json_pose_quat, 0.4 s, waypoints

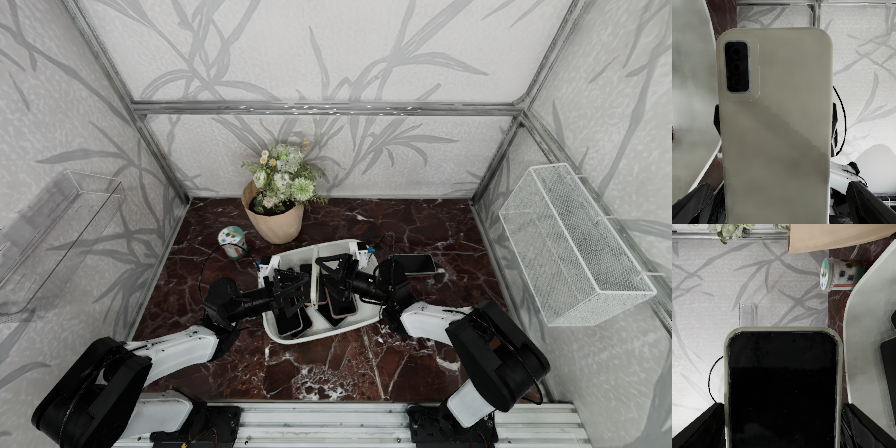R 309 9 197, 35 94 -2, -2 -2 -100, 75. L 261 47 199, 33 -95 0, 1 0 100, 88. Camera -60 -28 847, 62 0 -78, 0 -100 0
{"right": {"position": [0.309, 0.009, 0.197], "rotation": [0.689, -0.702, 0.133, -0.122], "gripper": 0.075}, "left": {"position": [0.261, 0.047, 0.199], "rotation": [0.697, 0.698, 0.120, 0.114], "gripper": 0.088}}

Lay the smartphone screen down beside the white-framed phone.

{"right": {"rotation": [0.689, -0.702, 0.132, -0.122], "gripper": 0.057}, "left": {"position": [0.266, 0.048, 0.200], "rotation": [0.697, 0.695, 0.123, 0.129]}}
